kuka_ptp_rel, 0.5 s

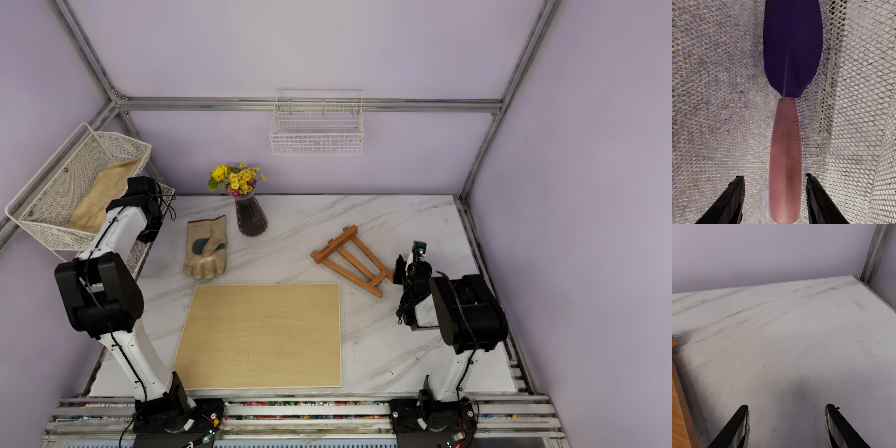R joints 3 103 24 58 11 6, 412 -303 66, 93 -12 -36, -14 -99 -3, 52. L joints 14 113 96 -45 -38 28, 437 518 171, 22 68 -70, 2 -72 -69, 38. Camera -120 -61 902, 63 -1 -78, -1 -100 1

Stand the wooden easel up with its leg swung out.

R: GRIP(51.4)
L: PTP_REL {A1 -7.41, A2 -3.20, A3 5.06, A4 -10.93, A5 -1.23, A6 -8.17}
L: GRIP(37.8)
